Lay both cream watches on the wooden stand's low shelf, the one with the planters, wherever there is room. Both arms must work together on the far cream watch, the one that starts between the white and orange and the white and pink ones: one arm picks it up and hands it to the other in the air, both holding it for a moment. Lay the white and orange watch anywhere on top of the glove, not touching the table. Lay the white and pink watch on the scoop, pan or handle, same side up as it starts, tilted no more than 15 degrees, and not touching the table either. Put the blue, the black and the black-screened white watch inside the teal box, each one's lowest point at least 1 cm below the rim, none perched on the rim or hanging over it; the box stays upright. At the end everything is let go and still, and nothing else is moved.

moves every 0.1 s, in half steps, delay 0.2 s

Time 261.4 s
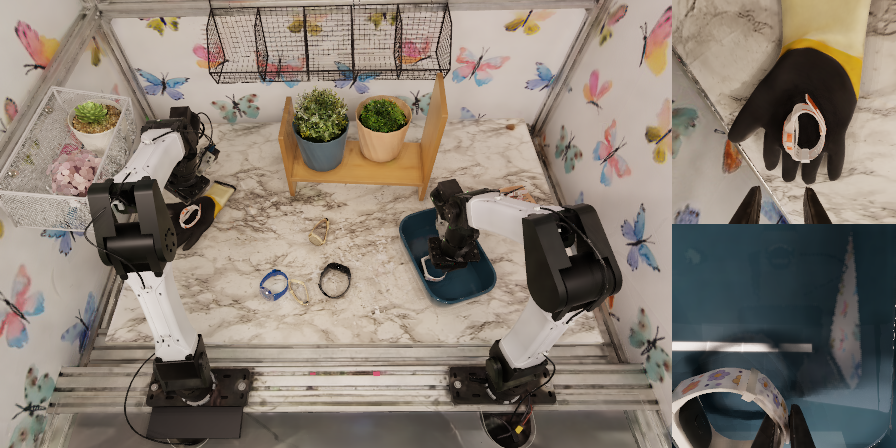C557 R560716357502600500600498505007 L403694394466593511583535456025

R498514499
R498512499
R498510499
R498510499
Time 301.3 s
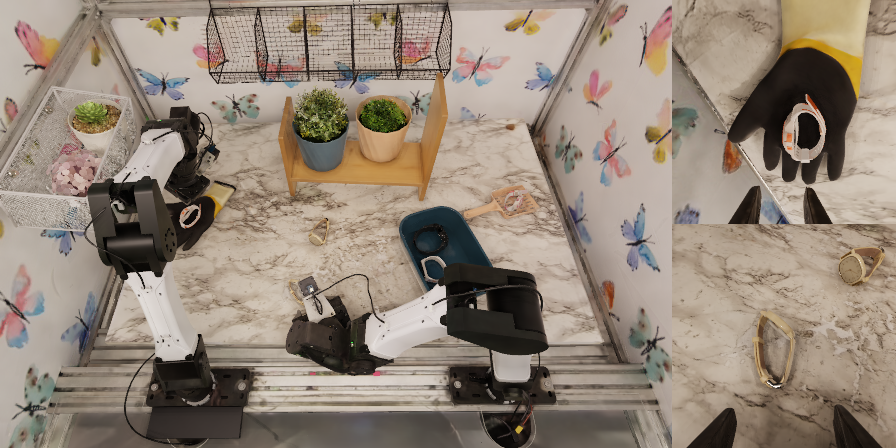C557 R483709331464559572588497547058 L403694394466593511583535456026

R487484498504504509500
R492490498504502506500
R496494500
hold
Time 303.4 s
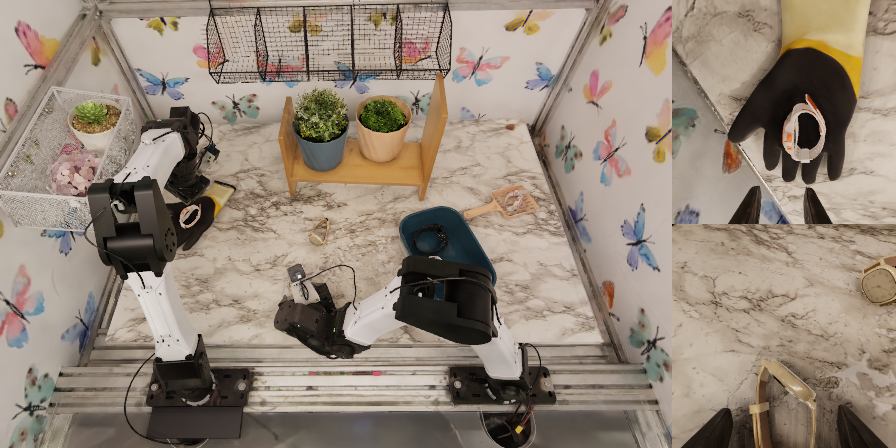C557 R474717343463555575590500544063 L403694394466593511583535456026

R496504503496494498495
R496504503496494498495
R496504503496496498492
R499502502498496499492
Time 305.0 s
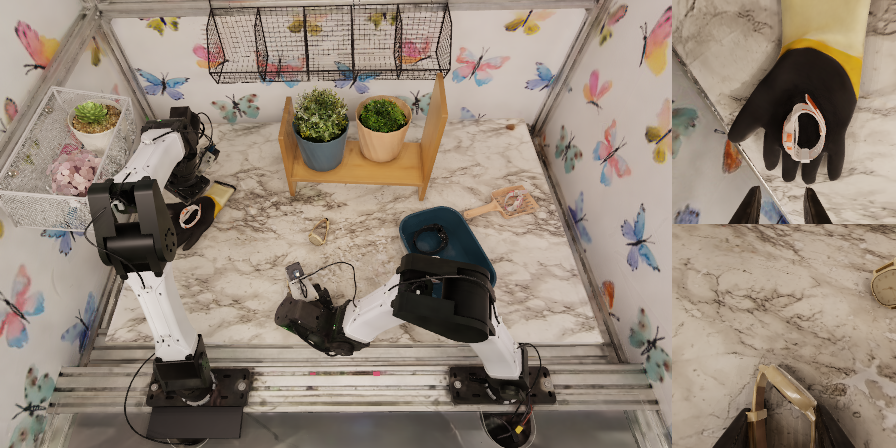C557 R473718344461556573589500546038 L403694394466593511583535456026

R500406500
R497398501
R495406502
R502442501
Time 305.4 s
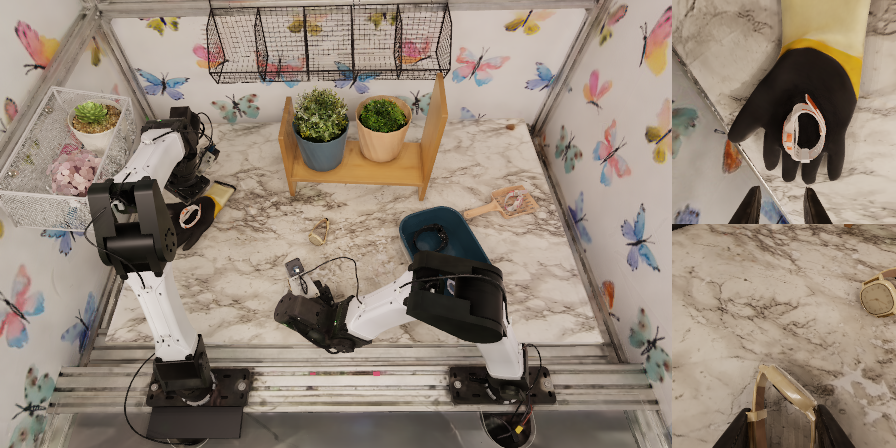C557 R473709344461556573589501547038 L403694394466593511583535456026

R505472498
R507484499
R503482499
R500480500
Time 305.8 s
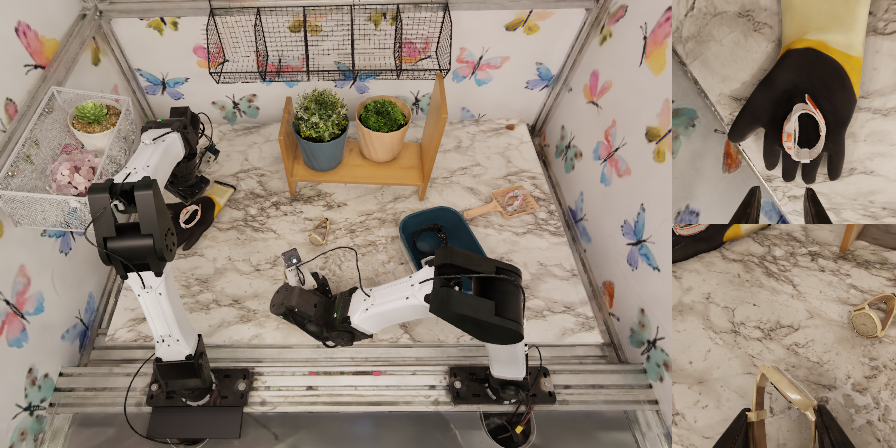C557 R473704344462556573589500547038 L403694394466593511583535456026

R500478500
R497476501
R496478500
R496484500
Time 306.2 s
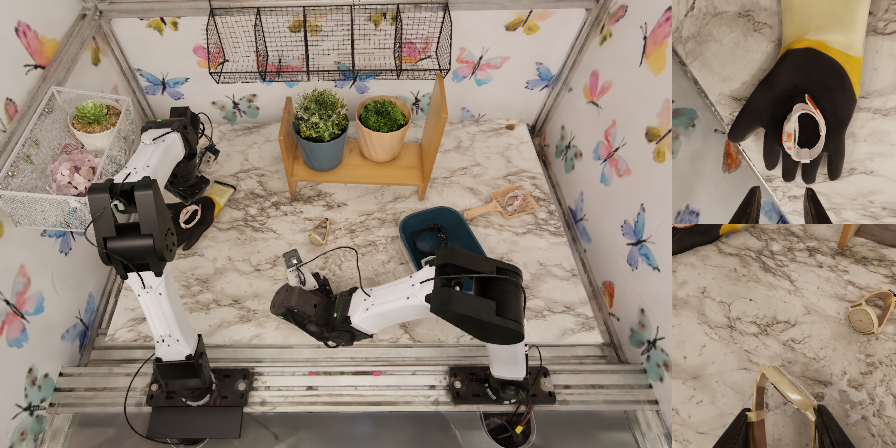C557 R474703343462557573588499547038 L403694394466593511583535456026

R498494499
hold
hold
R521496524502510501500
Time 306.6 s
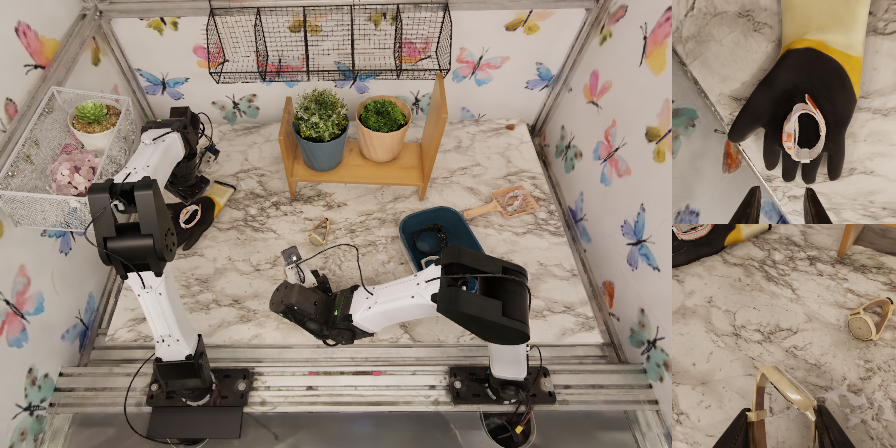C557 R474701344461556573589500547038 L403694394466593511583535456026

R542490546504520502500
R540490545504518502500
R553490554504524500500 L517504493505500494500
R562496554504526500500 L533508488510502489500
R572500562504530497500 L549510483514502485500
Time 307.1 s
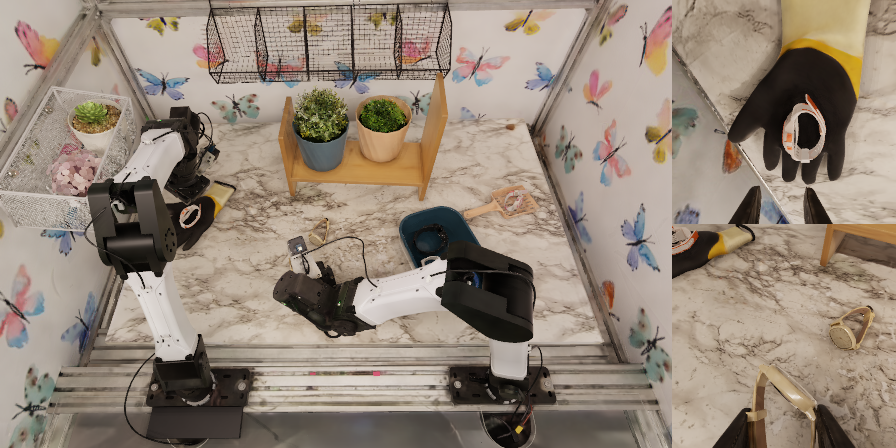C557 R477698350466554577592501540038 L404694393466594511583535456026

R561504547504524497500 L542494497520502488500
R561502547503524499500 L550488503529502483510
R563500548503526499500 L558494501532500481510
R571498559504530500500 L573502490532502476505
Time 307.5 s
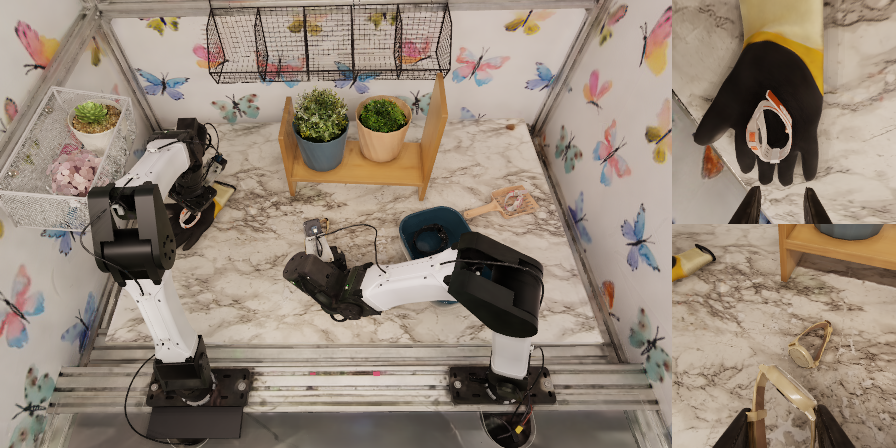C557 R485696359476552582596501528038 L409697389472595514584531455030

R561500547503524499500 L560496501529502479500
R561500547503526499500 L561494509532500478506
R563498548503526499500 L563496508534500477506
R571496559504530500500 L572502496534500473500
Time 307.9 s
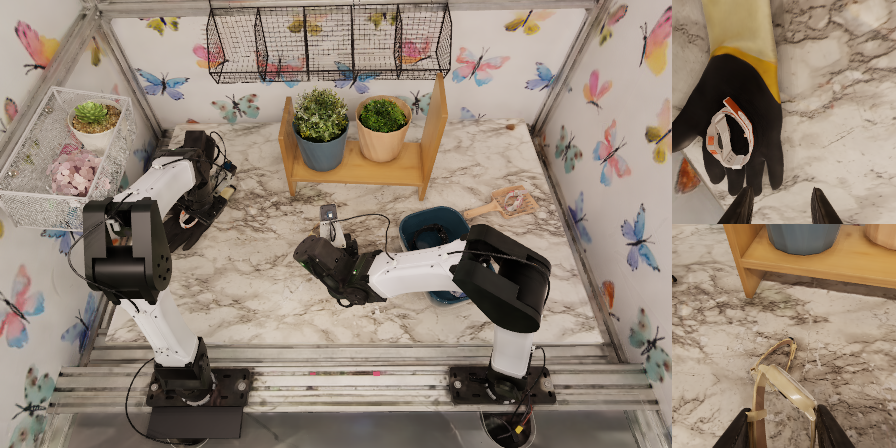C557 R492695367484551585598502517038 L417699385479595522585528456036

R557496547504524500500 L561494504530502477500
R556490549504526500500 L560490510532500476506
R553486550505526503500 L564492510535500475506
R558482561507530504500 L575498498534502473500
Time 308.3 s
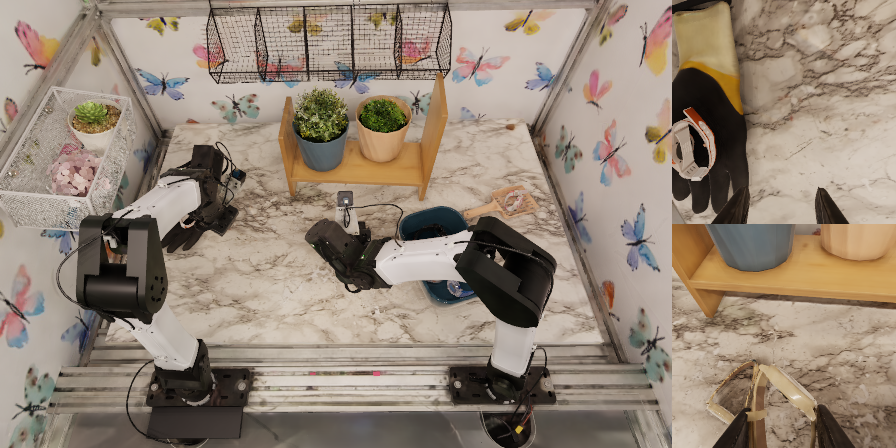C557 R501694376495550587600501505038 L426702382488594531587525457041

R549486550505524503500 L560490506530502477500
R552490551505526503500 L559486512532500476506
R552494551504526500500 L564488510536500474506
R561494561504530500500 L575494498535502471500
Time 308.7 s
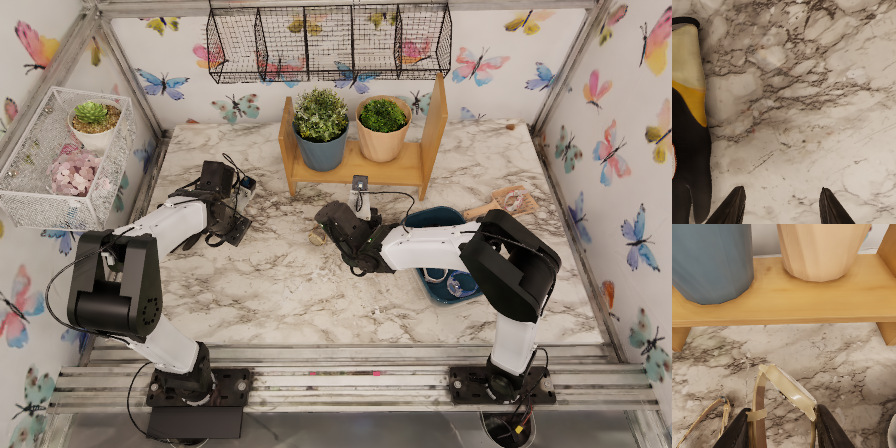C557 R510690385506547588600503491038 L435704379498591542589521459048

R550502548503524499500 L560488506531502475500
R552512547501526498500 L561482513533500474507
R551518549497526496500 L566482511537500472507
R559516560499530497500 L577488499536502469500
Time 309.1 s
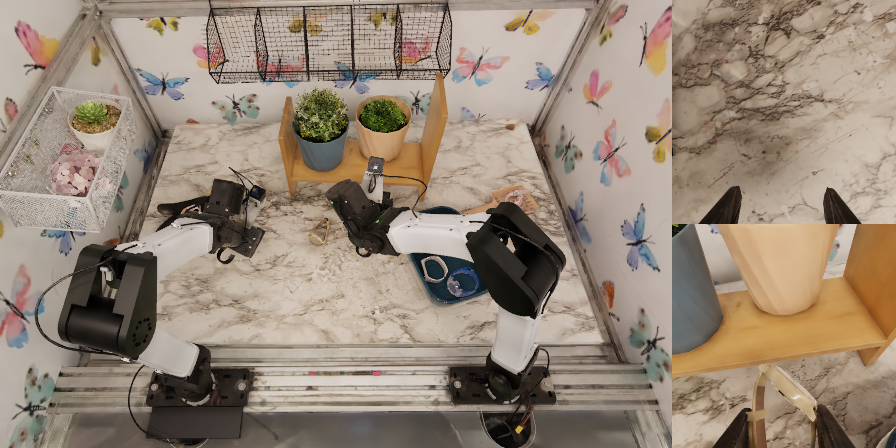C557 R517685393515544588598507480038 L443707375506587549589517459052

R549518545499524497500 L560482506532500473500
R552524547500524496500 L559476512534498473506
R550530551498522495500 L566474511538498470506
R555530564497524496500 L579480500539502468500
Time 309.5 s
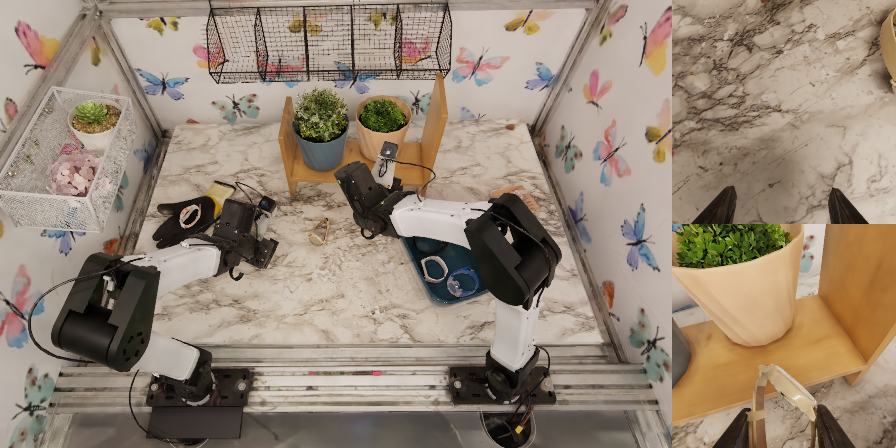C557 R526683402527543586594509467038 L453709372516580558590512459059

R545528548497518496500 L556476509534498473500
R543538544497516496500 L559472512538496470506
R533548541497510496500 L567472510539496468506
R527554548497508496500 L574484500537498467500
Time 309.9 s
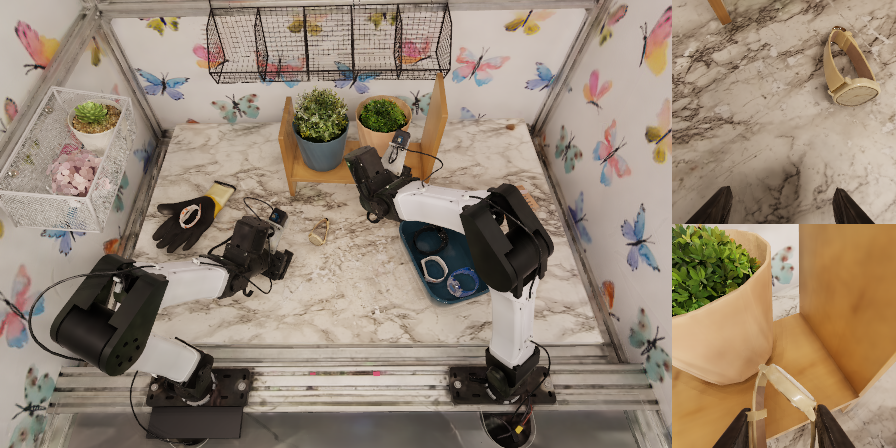C557 R533683411535542584590510457038 L462711369526571566590507457064

R520554544497504496500 L567482501534496468505
R517548540 L555470510533492470505
R508542533 L546462515532492472500
R498538526 L535462516529492474500
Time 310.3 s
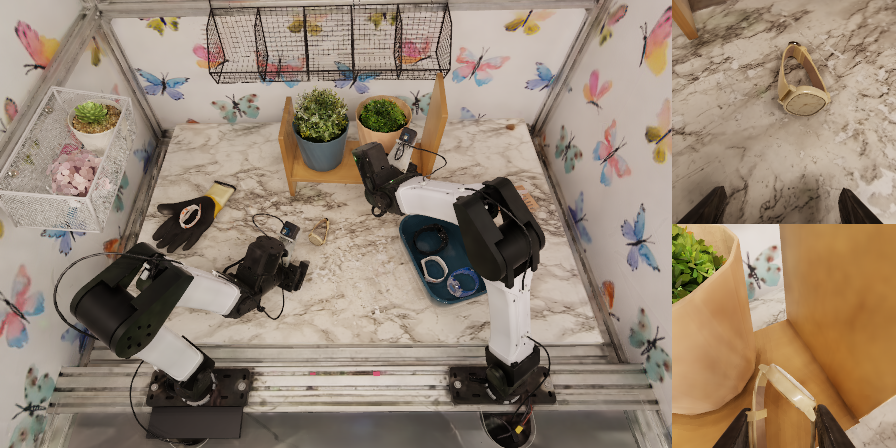C557 R538688417539542582588508453038 L473715364534562571589504454071

R497538523 L519466516522492480500
R499538524 L508468515517494484500
R502540523 L504470513514494487500
R502538519 L503478508512496490500
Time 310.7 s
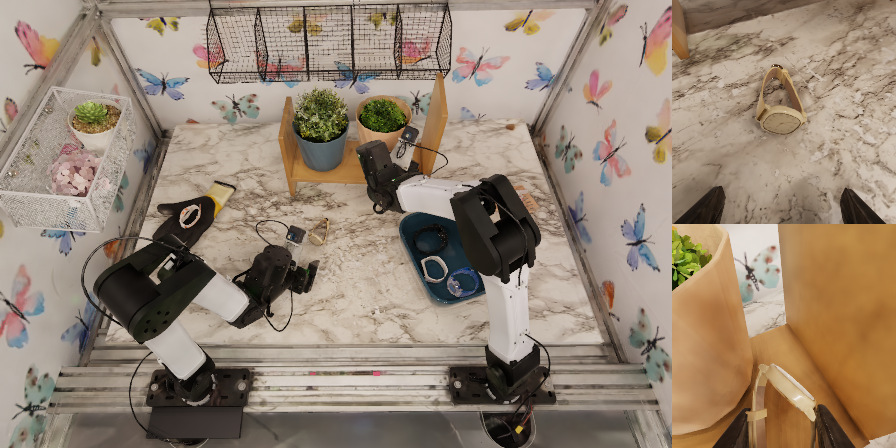C557 R538690420539542582588509454038 L477713365537554576590501456071

R500538518 L501484507508496493500
R499538520 L502486505507496495500
R499538520 L503488504505498496500
R500540518 L501492503
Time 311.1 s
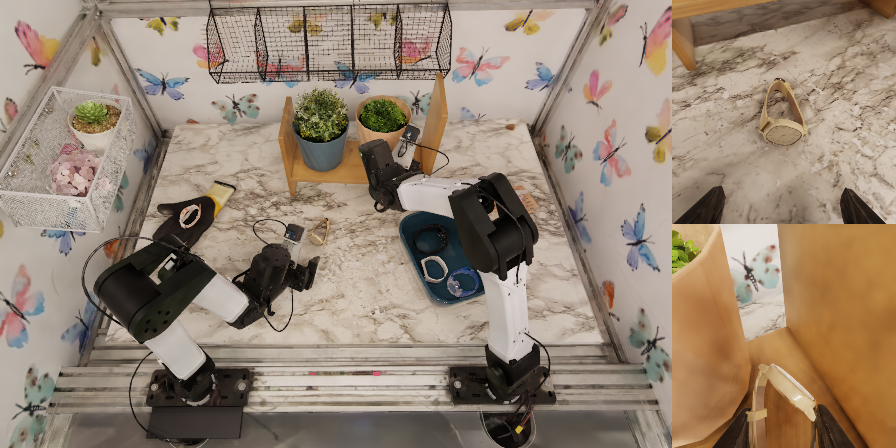C557 R539691422539542582588509454038 L477711366537550578590500457071

R498538513
R497534510
R496532507
R496532507
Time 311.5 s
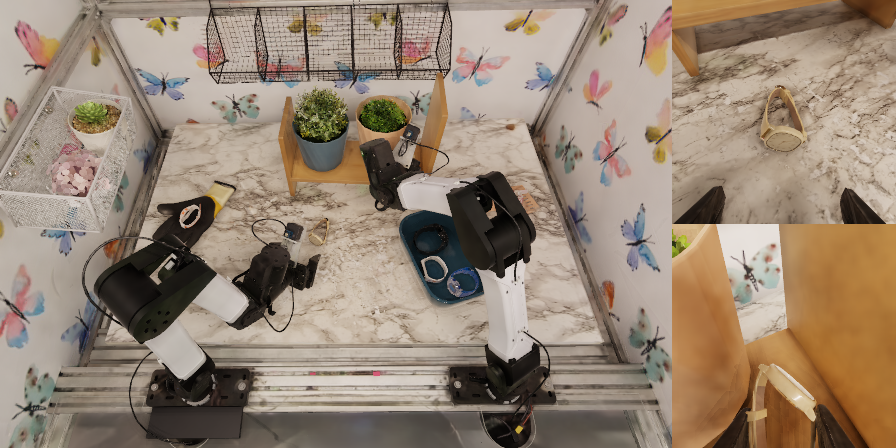C557 R539692423539542582588509454038 L477710367537549579591500458071

R496532507
R496532507
R497528505
R499516502
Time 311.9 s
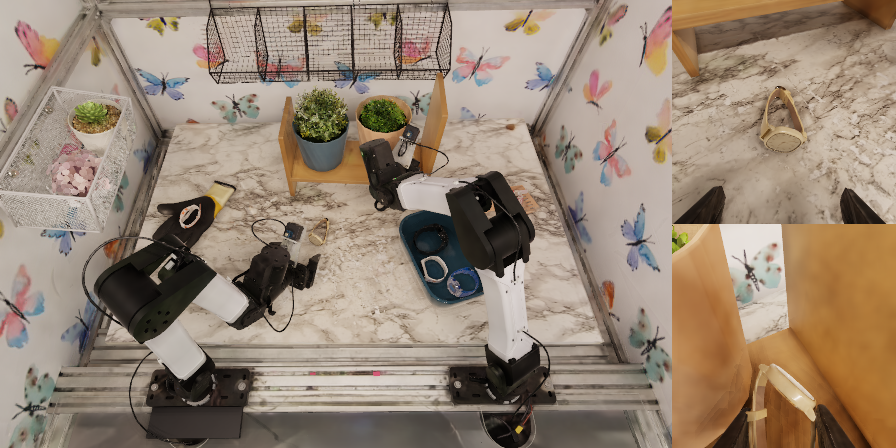C557 R539694423538542582589508454038 L477710367537549579591500458071

R499504502
hold
hold
hold
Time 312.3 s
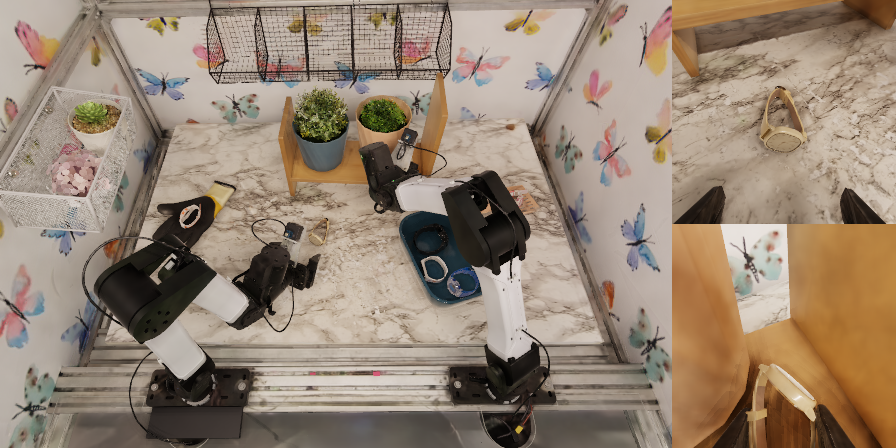C557 R539696424538543582589507455038 L477710367537549579591500458071

hold
R501500498500500500514
R503500499500500500514
R501500498500500500509
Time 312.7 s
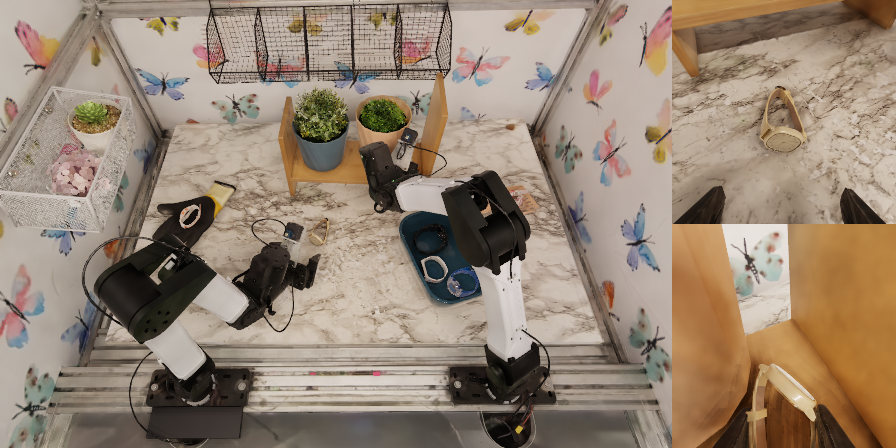C557 R539696424538543582589508455042 L477710367537549579591500458071

hold
hold
hold
R492492480 L512510520
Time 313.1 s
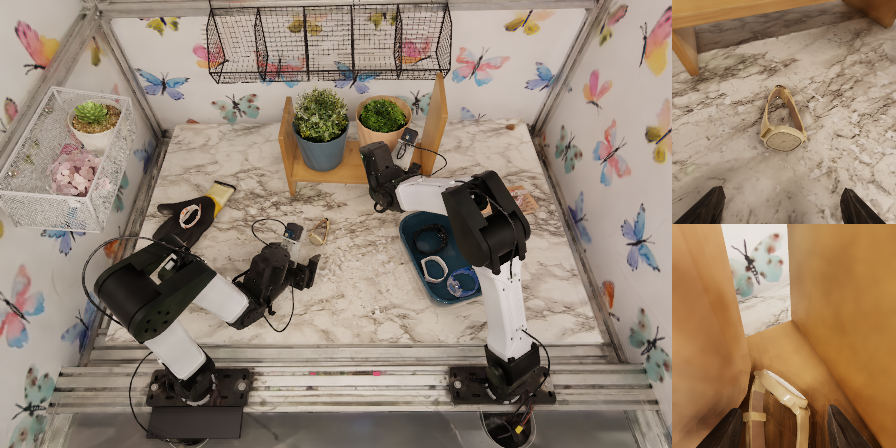C557 R539696424538542582589508455051 L477710367537549579591500458071

R485484463 L523522539
R478468442 L530528556
R471446425 L531520563506498496500
R474440437 L523500552510498494500
R482438443504506502500 L520496544512500495500
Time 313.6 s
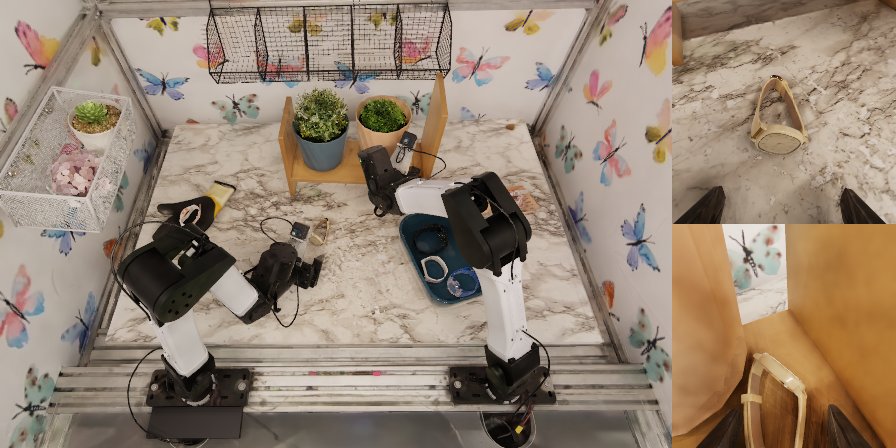C557 R537696419537544582590506456051 L480717371536553577591500458071

R493450447502508501500 L518498543509500496500
R502468456499508497500 L517502542508500497500
R503474468501506498500 L514504539507500499500
R506480479 L510502532507500499500
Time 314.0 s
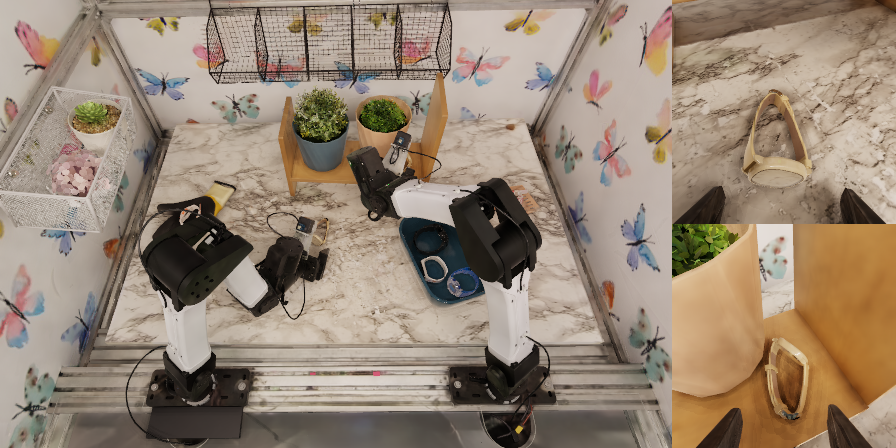C557 R533689413536544582590508456051 L483718376536551578591499458071

R509484482 L508502529505500498500
R508482484 L508500524505500498500
R506482485 L506500523505500498500
R504482488 L506498519
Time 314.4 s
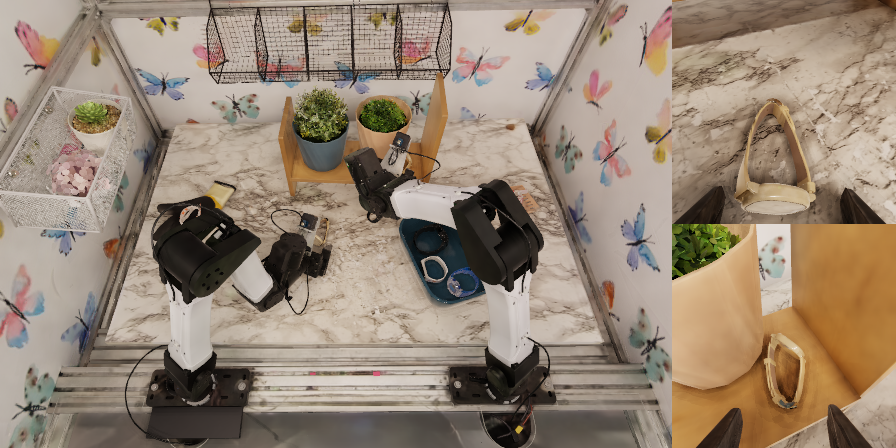C557 R533688412538544582589507455051 L484719379536550578591499458071

R500488491 L503498517
R501496494 L503496515506500501495
R502504496 L502496514506500501495
R500504500 L502496514504500500492
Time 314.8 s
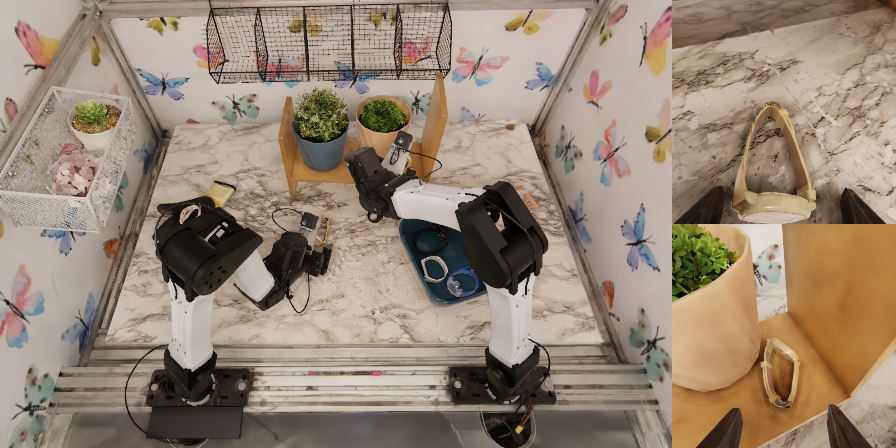C557 R533686410539543582588508454051 L484720379537550578591499458070

L503498515505500498492
L503498513504500500492
L501498507503500499492
L500498504502500501492
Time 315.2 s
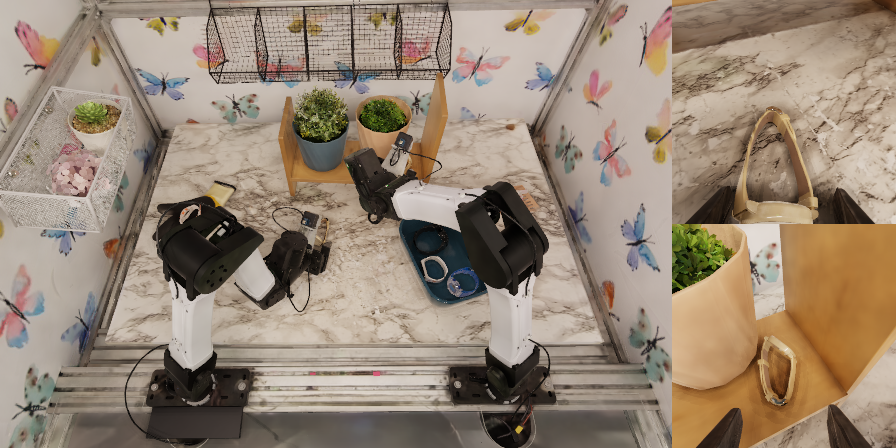C557 R534686410539543582588507454051 L485719380537549579591499458061

L499498502500500500492
L499498502500500500492
L500500500500500500492
L500500500500500500492
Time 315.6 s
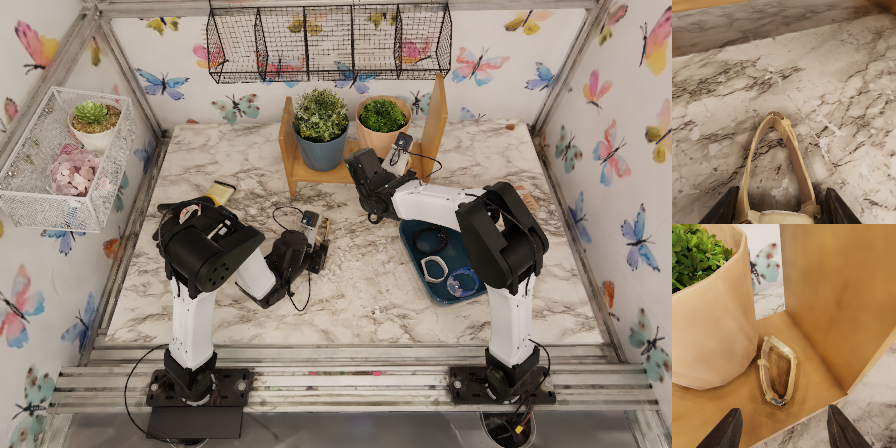C557 R534686410539543582588507454051 L485719381537548579591500458048

L501500498500500500492
L501500498500500500492
L501500498500500500495
L501500498500500500495
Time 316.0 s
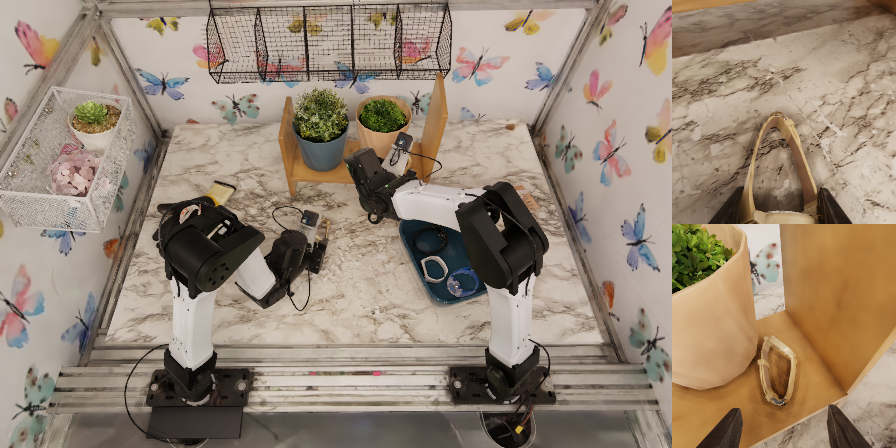C557 R534686410539543582588507454051 L484719381537548579591500458043

L501482498500500500506
L501462498
L501444498
L503436499
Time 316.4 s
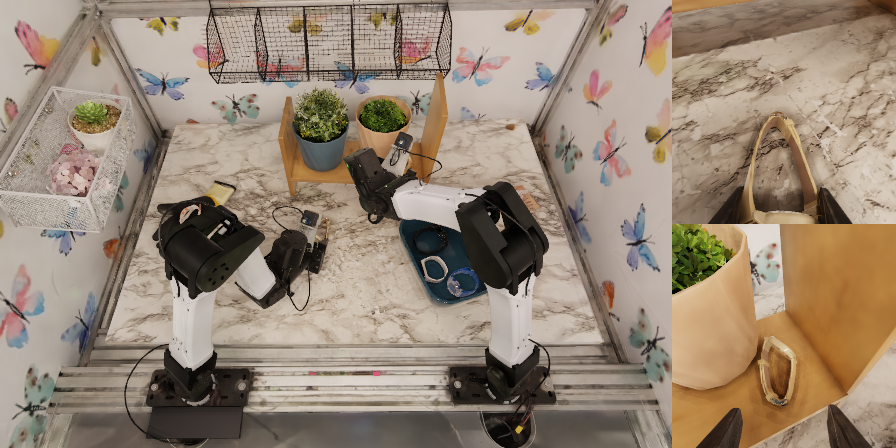C557 R534686410539543582588507454051 L484719381536549579591500458043

L501444498
L500464496
L498478495495502502500
L498480495
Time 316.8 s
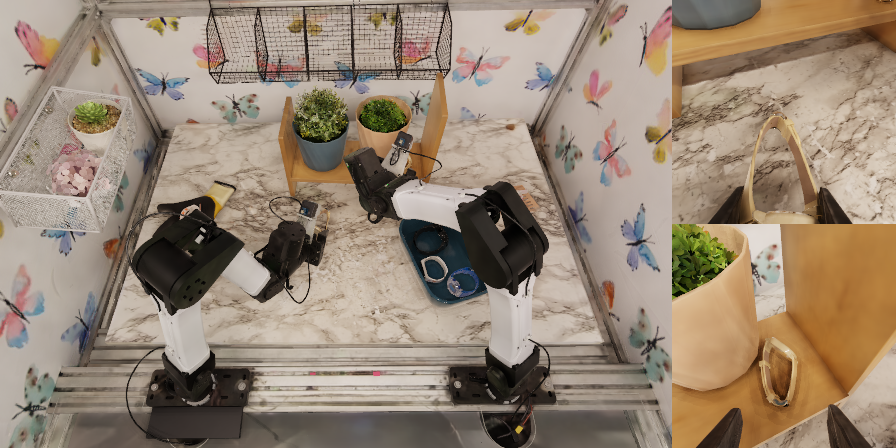C557 R534686410539543582588508454051 L485709382537546580591500458043

L499478497
L498472499
L499468502
L499466502
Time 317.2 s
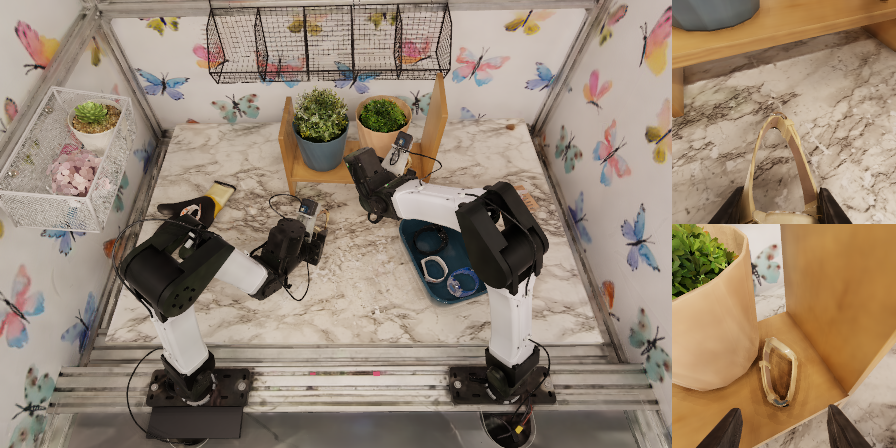C557 R534686410539543582588508454051 L485708381537549579590500457043

L499470502
L499478502
L499484502
L499486502
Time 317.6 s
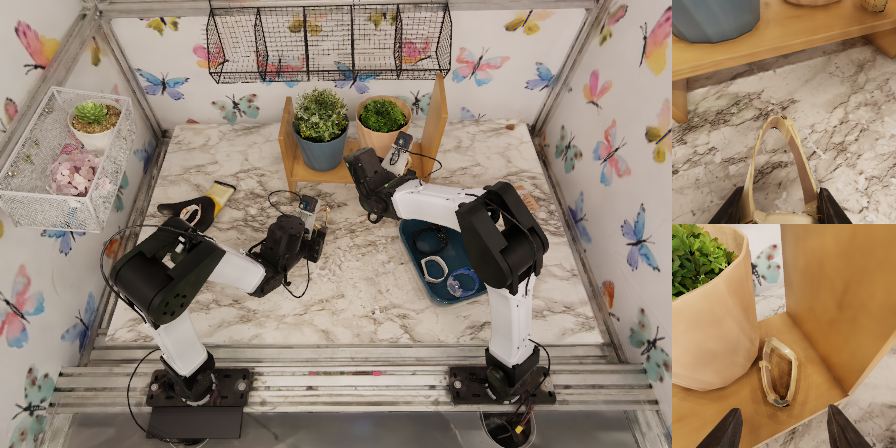C557 R534686410539543582588508454051 L485705381538548579590500457043

L499484502
L499484502
L501484503
L501488503
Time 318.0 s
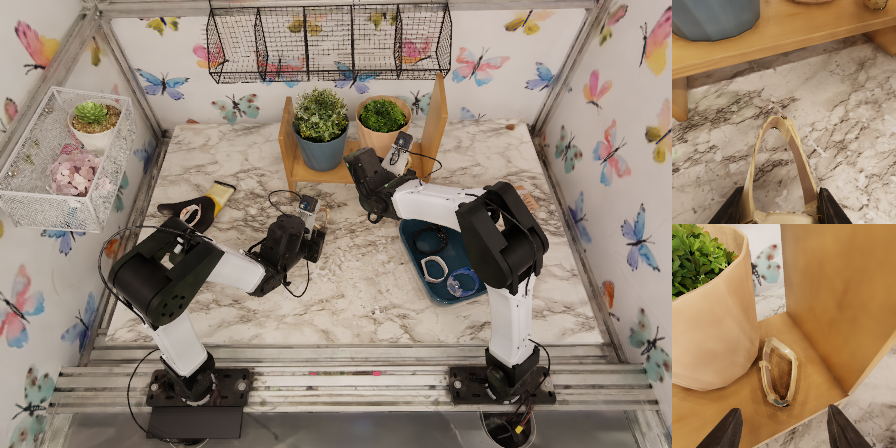C557 R534686410539543582588508454051 L485705381537549579590500457043

L499494502
hold
hold
hold
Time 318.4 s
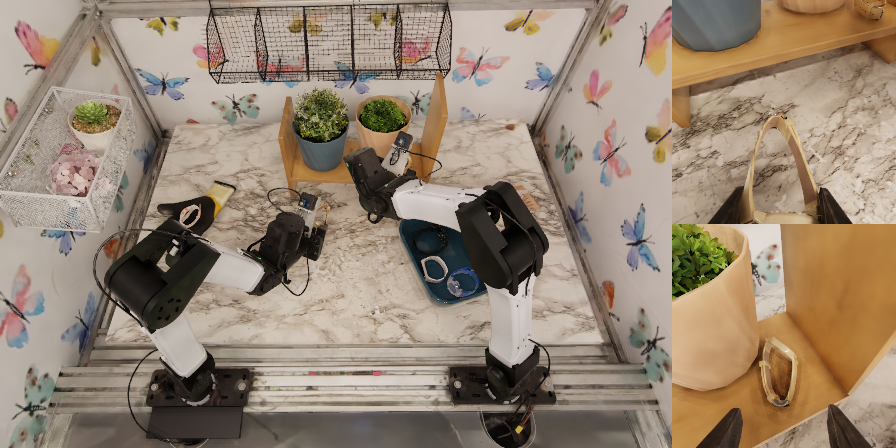C557 R534686410539543582588508454051 L485703381538548579590500457043

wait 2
R499502488502490496500
R500500478504480493500
R499500462505468489500 L507496495501510503500
R498482456508460488500 L514492491503520504500
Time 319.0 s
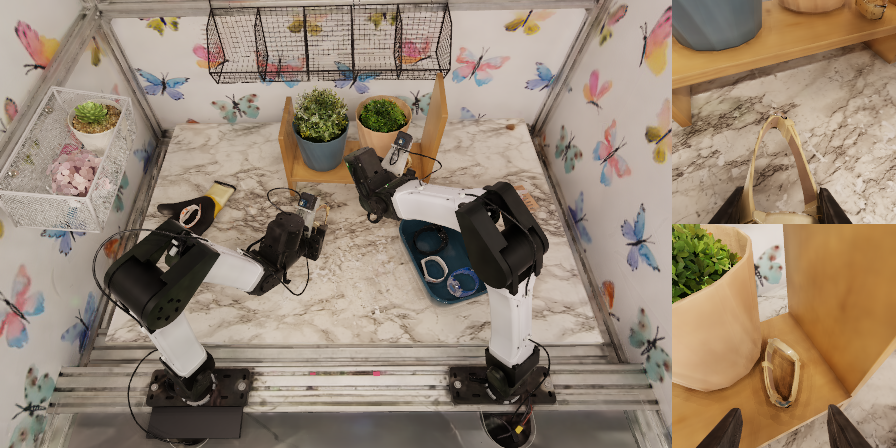C557 R534688409537542583590507456051 L485703381537548579590500457043

R488460458515452492500 L522488487504534505500
R482454461518448491500 L528486481505544507500
R480460460519444489500 L534488477505552507500
R478464460517442489500 L539488473504558509500
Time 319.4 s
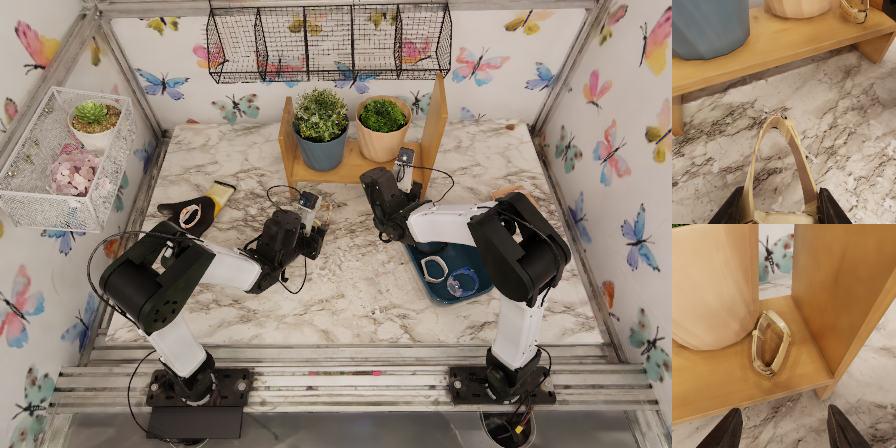C557 R535689402525541588596501472051 L486701381544547576587500450043

R481466459518442487500 L541488472507560508500
R482462461520442488500 L543486468507562508500
R484464460520442488500 L544486466507564508500
R487466460520444488500 L542486466507564508500
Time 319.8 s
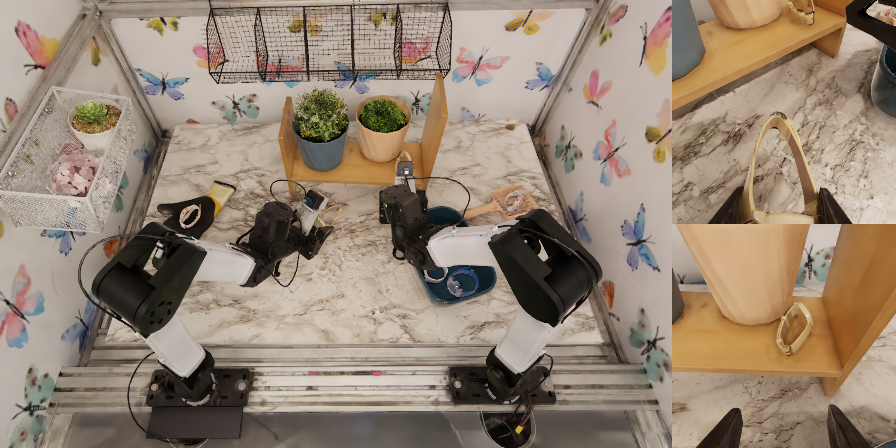C557 R533688394499535594600494503051 L491699378562547563570503428043

R486468457520442488505 L541486465505564507500
R483470455520442488505 L538490461505564507500
R483472453520440488500 L537496458503564508500
R481474450518440487500 L535502457502564510500
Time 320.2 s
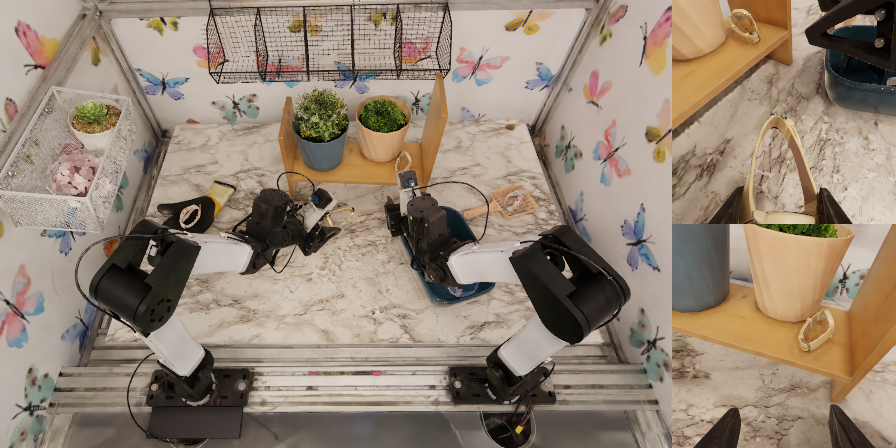C557 R533686388478531592595488527055 L496694376576546545547508412043

R483476446518440487500 L534510456499564511500
R480480443518438487500 L531518453496564512500
R482486439517438484500 L527524451495564511500
R483490437515438483500 L526522448495564511500
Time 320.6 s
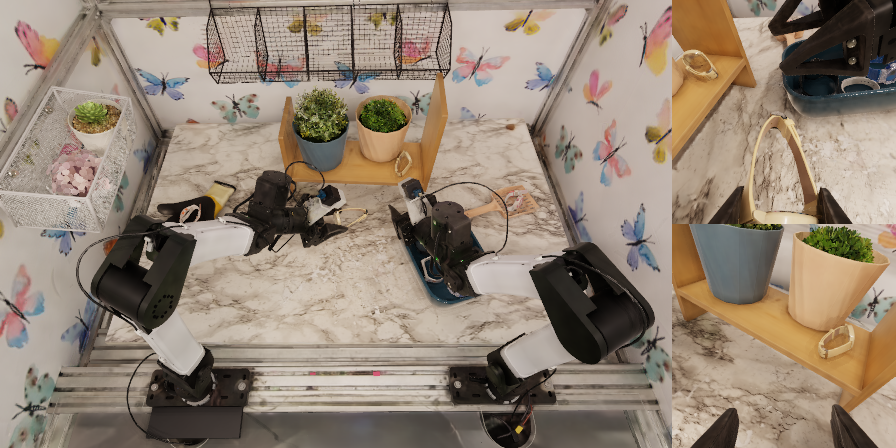C557 R533684382457528586585480549055 L501689373585546525521514403043

R483492433515436483500 L526520448495564511500
R483500428511436483500 L525518447493564510500
R483508424509436482500 L523518442491562509500
R483512419507436481500 L523520438489562508500
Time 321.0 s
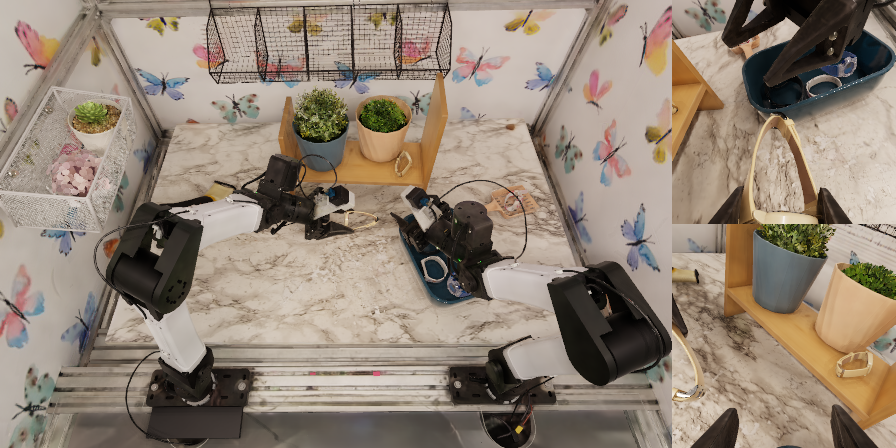C557 R533681377440525576570471565055 L506687371587549506496518402043

R484514418507436481500 L517522437488556510500
R485512420506438483500 L517522437486550509500
R486506435506452488500 L510526440484536505500
R489500443505458491505 L504526448482524504500
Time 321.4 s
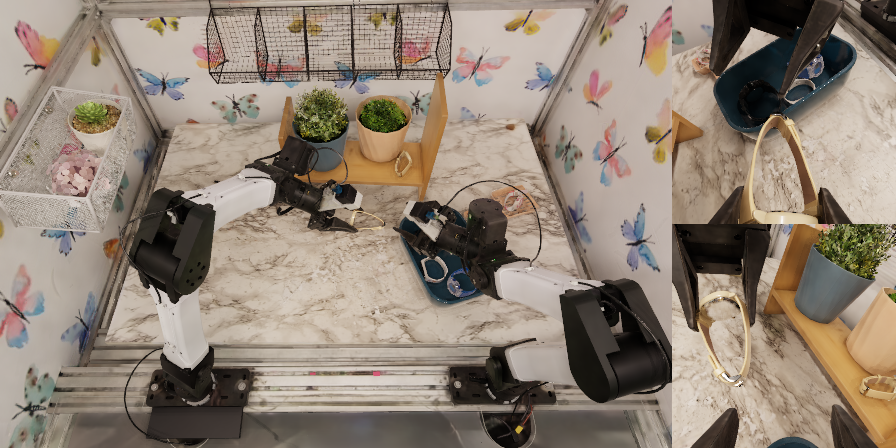C557 R532682368422529556544462581055 L509685369583553485469521407043

R491498448505462494505 L500528455483516503500
R494496454504466493500 L504524466484512501500
R496496460503472495500 L507520472484510501500
R496496460502474496500 L507520474484508501500
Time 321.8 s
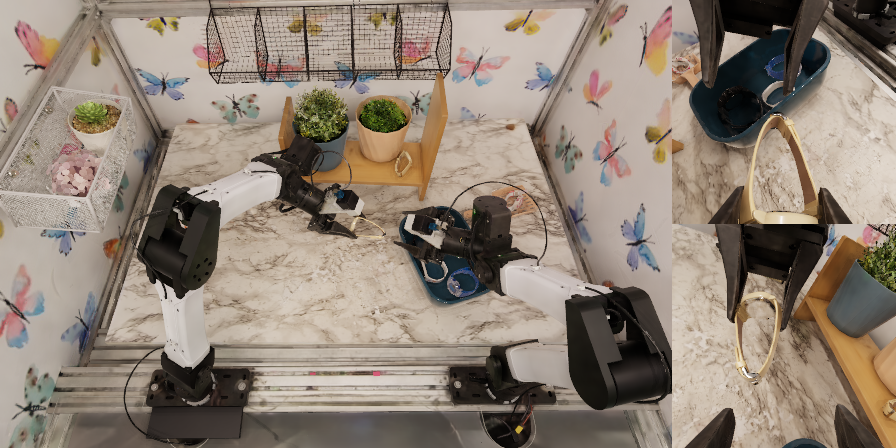C557 R531682363416531543528457586060 L509685366581555478463520409043

R498498461502476496500 L506518479487506500500
R499498462502476496500 L504510484491504500500
R499496463503478499500 L502502492
R499494470502484501500 L500502496
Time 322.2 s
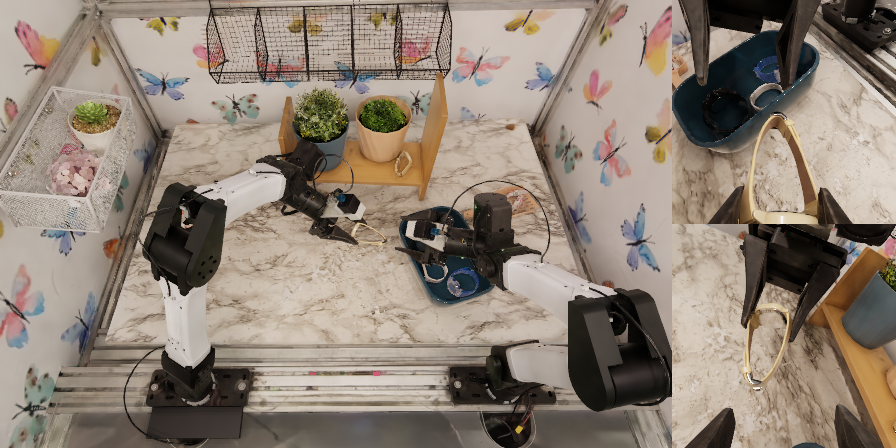C557 R530682360413534535518455588060 L510687363580553473460515410043

R498494474499488502500
R499492479499492502500
R499490484501492503500
R499490484500494504500
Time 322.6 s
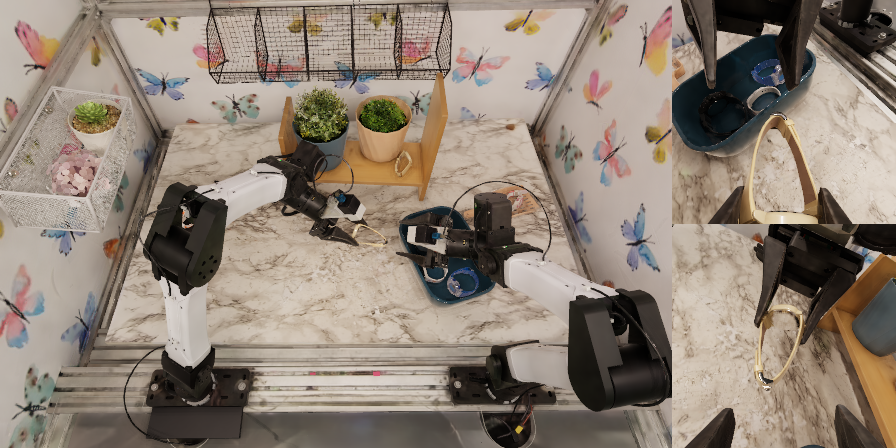C557 R530683358412535532514455588060 L510687363580553472459514410043

R498492486500494504500
R499494488
R500498491
R501502494
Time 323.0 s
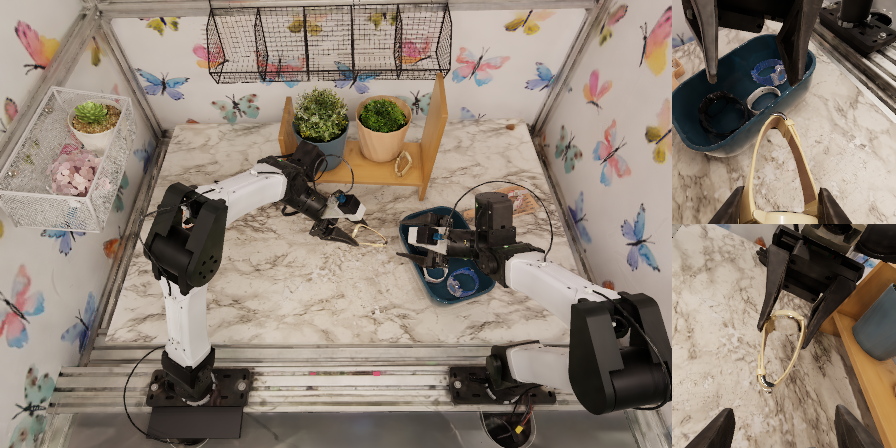C557 R530681357411534530513454588060 L510687363580553472459514410043

R500502496
R501504498
R501504498
R501504498
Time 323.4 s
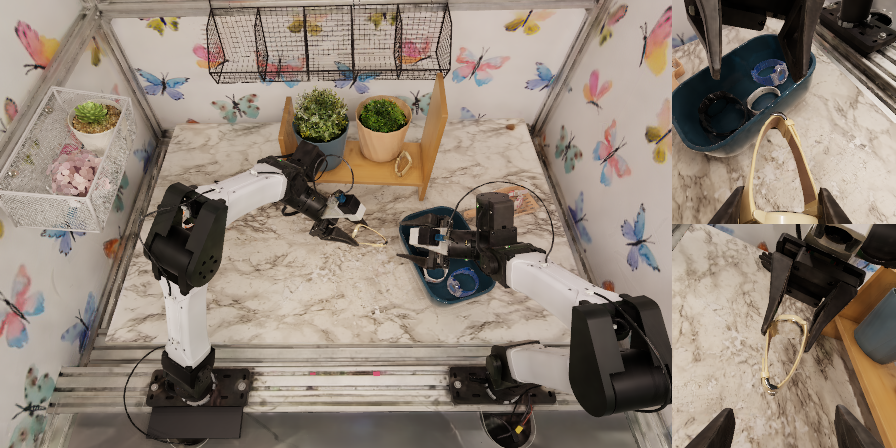C557 R530681356410533529512454588060 L510687363580553472459514410043

R501504498
R501504498
R501504498
R501504498
R501504498
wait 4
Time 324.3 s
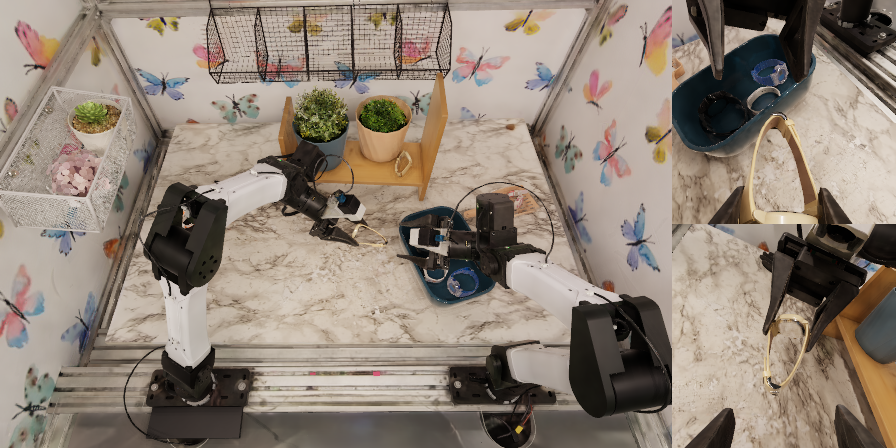C557 R530681356410533529512455588060 L510687363580553472459514410043

R478512509497500505500
R459520515496498512500
R460520517496500512500
R458510521500502509500
R461496527505504507500
R461496527504504505500
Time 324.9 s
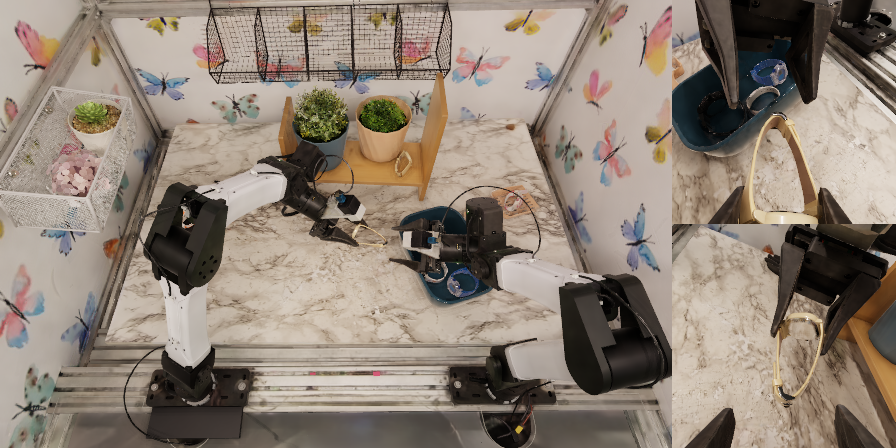C557 R526686357409531526512459590060 L510687363580553472459514410043

R468500524
R472496524503504504500
R475494523505504503500
R480494521504504502500
